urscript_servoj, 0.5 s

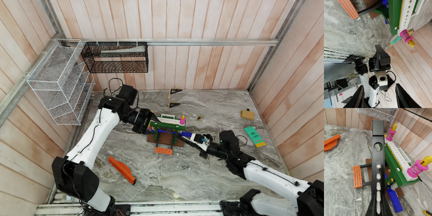R joints 30 64 25 17 -25 -30, 264 -72 160, 51 79 -33, 85 -42 31, 8. L joints -19 90 92 -71 46 -83, 277 83 263, -1 -76 -65, 82 -38 43, 47. Camera -123 71 887, 63 -2 -78, -2 -100 0
servoj([0.5214, 1.1176, 0.4445, 0.3020, -0.4356, -0.5213]) # right
rq_move(234) # right
servoj([-0.3369, 1.5782, 1.6014, -1.2354, 0.8037, -1.4441]) # left
rq_move(127) # left

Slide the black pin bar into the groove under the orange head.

servoj([0.5402, 1.1155, 0.4058, 0.4193, -0.4826, -0.5641]) # right
rq_move(255) # right
servoj([-0.3545, 1.5896, 1.5926, -1.2357, 0.8192, -1.4893]) # left
